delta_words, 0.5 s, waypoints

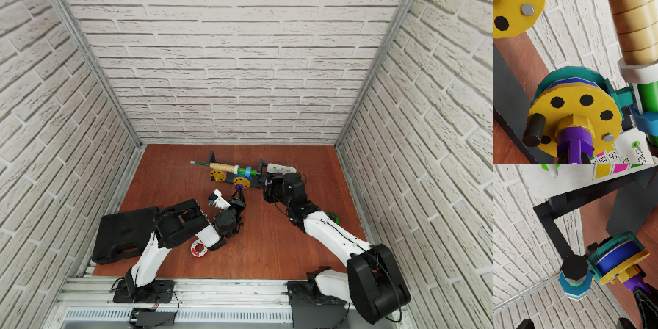R 72 680 469, -49 38 78, -11 86 -49, 55. L -31 775 477, 21 -1 98, 34 -93 -9, 6. Camera 881, 0 78 63, 100 0 0

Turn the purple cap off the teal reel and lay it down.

R away 1 tipaway 0 open 1 L left 1 up 1 tipaway 10 ccw 1 tipleft 49 close 6
